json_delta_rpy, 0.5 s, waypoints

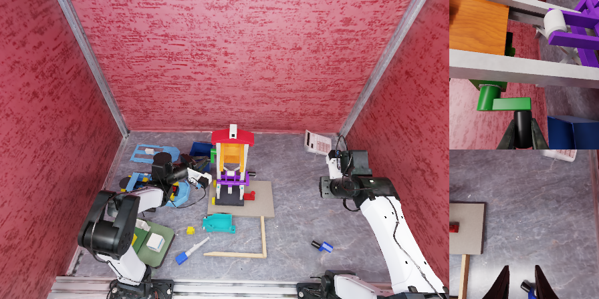R 287 -304 225, 52 0 -85, 0 -100 0, 27. L 418 119 191, 61 -77 -15, -24 0 -97, 18. Camera -122 37 898, 65 1 -76, 2 -100 1

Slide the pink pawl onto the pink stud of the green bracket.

{"left": {"position": {"x": 8.4, "y": -0.7, "z": -0.1}, "rotation": {"roll": 0.0, "pitch": -0.5, "yaw": -0.6}, "grip": 0.00}}
